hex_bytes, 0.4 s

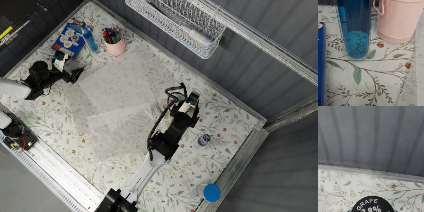R 130 889 290, 46 35 81, 87 1 -50, 30. L -408 1051 535, 61 38 70, 76 -4 -64, 93. Camera 1120, 0 96 29, 100 0 0

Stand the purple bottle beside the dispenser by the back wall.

8789229F87D3803815FFF800800800800800800000
